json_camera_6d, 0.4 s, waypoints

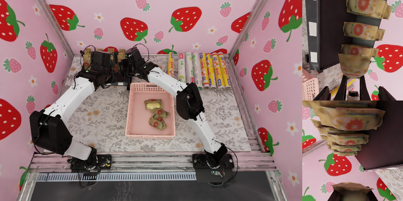R -179 -185 931, -69 -18 70, 12 92 36, 31. L -213 -158 865, -2 -31 95, -14 -94 -31, 63. Camera 889, -1 -51 -86
{"right": {"position": [-0.179, -0.185, 0.931], "rotation": [0.709, -0.336, 0.620, 0.123, 0.924, 0.361], "gripper": 0.031}, "left": {"position": [-0.213, -0.158, 0.865], "rotation": [-0.990, 0.137, 0.027, -0.139, -0.939, -0.314], "gripper": 0.063}}

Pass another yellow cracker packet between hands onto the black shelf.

{"right": {"position": [-0.180, -0.185, 0.933], "rotation": [0.709, -0.334, 0.620, 0.122, 0.925, 0.359], "gripper": 0.029}, "left": {"position": [-0.221, -0.171, 0.899], "rotation": [-0.990, 0.138, -0.021, -0.121, -0.924, -0.362], "gripper": 0.064}}
